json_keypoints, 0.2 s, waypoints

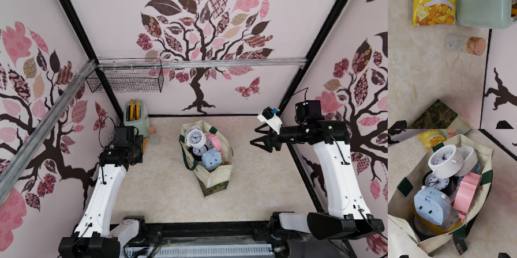R 267 -187 379, 38 73 -57, 86 -51 -7, 70. L 312 309 256, 66 7 -75, 76 -5 65, 70. Camera -116 60 891, 64 -1 -77, -2 -100 -1
{"right": {"points": [221.8, -274.0, 447.6, 228.8, -164.2, 381.9, 305.9, -209.8, 375.3]}, "left": {"points": [233.1, 301.1, 345.9, 346.0, 307.3, 285.2, 277.7, 311.5, 226.1]}}

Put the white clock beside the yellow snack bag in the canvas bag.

{"right": {"points": [221.8, -274.0, 447.7, 228.9, -164.3, 382.1, 305.8, -209.7, 375.6]}, "left": {"points": [235.8, 312.8, 341.3, 350.5, 315.4, 284.3, 284.8, 317.7, 223.1]}}
